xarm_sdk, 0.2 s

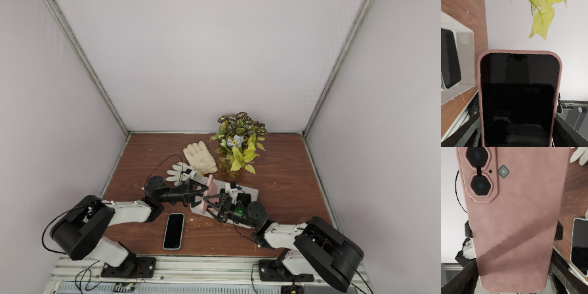R 188 -5 197, 30 95 3, 0 3 -100, 74. L 231 6 197, 5 -100 -1, 2 -1 100, 74. Camera -111 -77 880, 65 3 -76, 2 -100 -2
right.set_servo_cartesian([187.9, -5.0, 197.0, -88.2, 0.8, -17.5])
right.set_gripper_position(670)
left.set_servo_cartesian([230.8, 6.1, 197.0, 90.7, 1.3, 3.0])
left.set_gripper_position(671)

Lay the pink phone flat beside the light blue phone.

right.set_servo_cartesian([187.9, -5.0, 197.0, -88.1, 0.8, -17.5])
right.set_gripper_position(349)
left.set_gripper_position(304)
